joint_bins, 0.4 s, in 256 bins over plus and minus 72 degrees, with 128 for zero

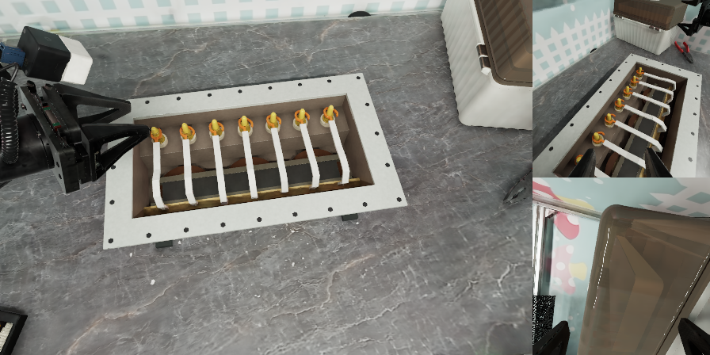R joints -25 93 30 59 -10 75, 408 -462 185, 96 -26 -8, -14 -24 -96, 93. L joints -4 76 52 -11 50 29, 345 160 227, 49 -78 -39, -84 -54 2, 42. Camera 102 23 565, 42 -5 -91, -9 -100 1

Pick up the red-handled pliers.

126 120 120 127 127 127 255 128 128 128 128 128 128 116
